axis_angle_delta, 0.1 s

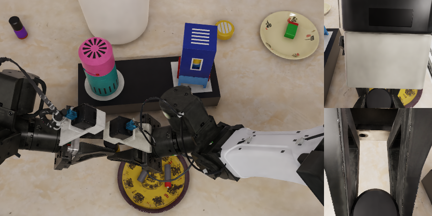R 211 78 92, -1 90 -43, 100 1 0, 27. L 210 87 131, 2 -90 -44, -100 -4 3, 25. Camera 3 -2 745, 41 -2 -91, -1 -100 2

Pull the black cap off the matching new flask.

right position: -0.2 -0.6 -1.4; rotation: -0.77 0.51 -0.38 2.6; gripper: 0.0
left position: -0.2 -0.3 1.1; rotation: -0.82 -0.25 -0.52 3.0; gripper: 0.0
